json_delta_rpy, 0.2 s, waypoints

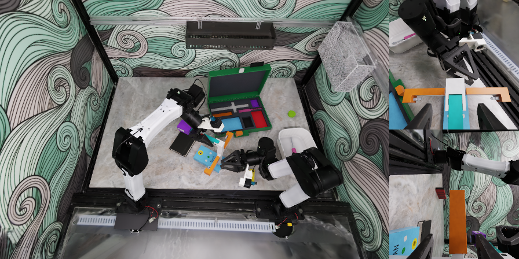R 157 -57 133, -20 98 -5, 0 5 100, 51. L 226 -11 226, -38 -70 -61, -87 49 -2, 52. Camera -159 45 956, 50 3 -86, 3 -100 -1

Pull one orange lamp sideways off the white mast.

{"right": {"position": {"x": 0.8, "y": 5.3, "z": 1.9}, "rotation": {"roll": 0.1, "pitch": -0.4, "yaw": -0.3}, "grip": 0.54}, "left": {"position": {"x": -2.2, "y": -3.3, "z": -1.5}, "grip": 0.56}}
